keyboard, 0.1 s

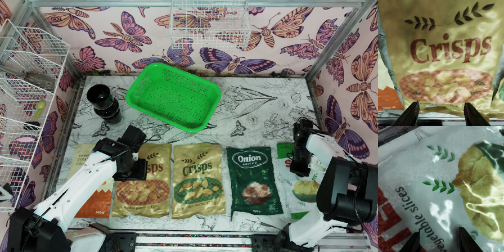R 445 874 245, 35 92 -18, -45 -1 -89, 45. L -196 795 204, 2 100 0, 100 -2 0, 53. Camera 897, 0 89 45, 100 0 0

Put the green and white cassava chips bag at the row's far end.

R> x2
